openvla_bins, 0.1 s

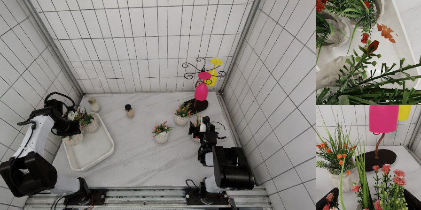R 246 108 880, -4 -62 78, 100 -2 3, 93. L -439 151 810, 11 45 89, 98 -19 -2, 12. Camera 862, -4 -65 -76

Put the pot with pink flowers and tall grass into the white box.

128 128 128 128 128 128 255 129 139 140 129 128 127 0
